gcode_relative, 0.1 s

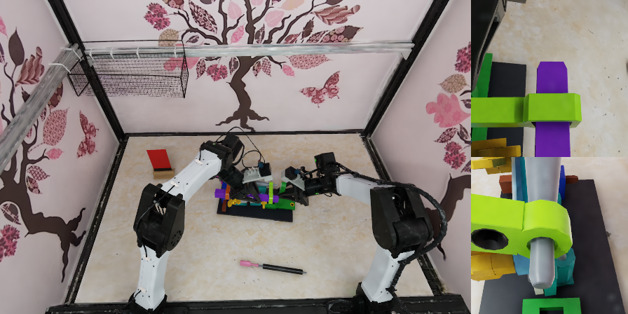R 369 -110 91, 13 86 -49, 99 -15 0, 20. L 316 -15 152, -25 -69 -68, -97 15 21, 15. Camera -126 64 894, 64 -1 -77, -3 -100 0

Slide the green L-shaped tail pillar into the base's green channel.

T1 G91 G1 X0.3 Y-0.2 Z0.0 A0.0 B0.0 C0.0 S0.0
T2 G91 G1 X0.0 Y0.0 Z0.0 A0.0 B0.0 C0.0 S0.0
